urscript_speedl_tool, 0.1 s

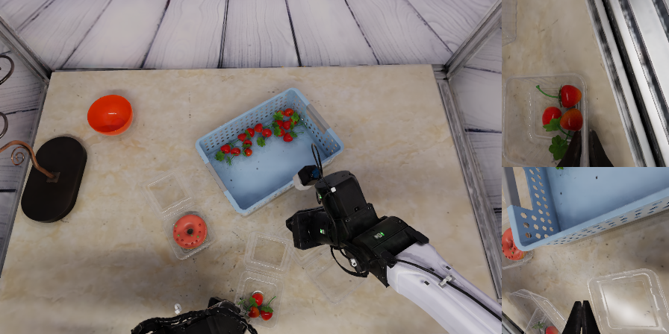R 89 665 139, -50 83 26, 86 43 27, 0. L -11 728 -52, 55 83 11, -24 28 -93, 6. Camera 761, 0 93 37, 100 0 0

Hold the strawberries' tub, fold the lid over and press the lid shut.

speedl(in_tool([-0.057, -0.043, 0.026, 0.03, -0.05, -0.07]), a=5) # right
rq_move(255) # right
speedl(in_tool([0.017, -0.011, -0.003, 0.00, 0.00, 0.00]), a=5) # left
rq_move(246) # left
